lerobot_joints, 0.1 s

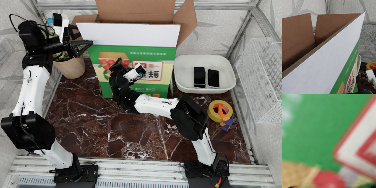R joints 56 118 87 30 62 60, 426 58 280, 99 -10 -1, -6 -52 -85, 83. L joints 6 95 98 -1 75 4, 420 187 459, 36 -93 1, -93 -36 -8, 76. Camera -143 -19 878, 56 1 -83, -3 -100 -3
{"right_j1.pos": 55.9, "right_j2.pos": 118.2, "right_j3.pos": 87.3, "right_j4.pos": 29.6, "right_j5.pos": 61.6, "right_j6.pos": 59.6, "right_grip.pos": 88, "left_j1.pos": 6.4, "left_j2.pos": 95.4, "left_j3.pos": 98.3, "left_j4.pos": -1.4, "left_j5.pos": 75.3, "left_j6.pos": 3.5, "left_grip.pos": 81}

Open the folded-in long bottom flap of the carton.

{"right_j1.pos": 55.9, "right_j2.pos": 118.2, "right_j3.pos": 87.3, "right_j4.pos": 29.6, "right_j5.pos": 61.6, "right_j6.pos": 59.6, "right_grip.pos": 88, "left_j1.pos": 7.7, "left_j2.pos": 86.3, "left_j3.pos": 85.8, "left_j4.pos": 1.6, "left_j5.pos": 76.3, "left_j6.pos": 14.1, "left_grip.pos": 81}
